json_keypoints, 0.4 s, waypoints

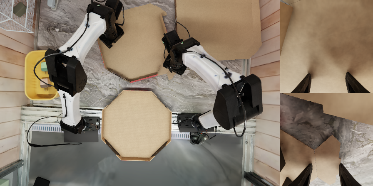R 278 -189 18, -7 -10 -99, -51 -85 12, 49. L 431 116 15, 1 1 -100, 71 -70 0, 59. Camera 139 -13 739, 2 0 -100, -3 -100 0
{"right": {"points": [286.1, -177.3, 136.8, 295.4, -159.3, 13.6, 260.0, -218.4, 21.8]}, "left": {"points": [429.8, 114.9, 135.1, 459.0, 88.5, 15.1, 403.2, 144.0, 15.1]}}

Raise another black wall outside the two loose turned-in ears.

{"right": {"points": [292.7, -162.0, 133.2, 301.8, -145.3, 7.2, 258.2, -217.5, 23.8]}, "left": {"points": [429.7, 111.3, 120.1, 457.3, 83.0, -0.1, 400.6, 139.6, 0.3]}}
